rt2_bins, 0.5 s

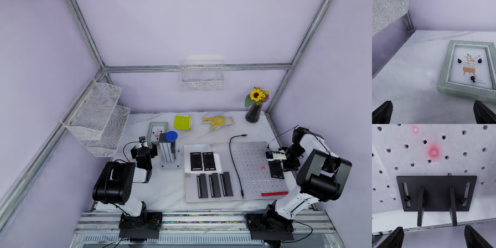R 268 -446 85, -1 -2 -100, 99 -14 -1, 69. L 375 347 95, 89 32 -33, 29 -95 -12, 95. Camera -117 64 879, 65 3 -76, 2 -100 -3

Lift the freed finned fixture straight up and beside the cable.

0 128 129 128 128 129 128 66 128 128 128 128 128 128 0
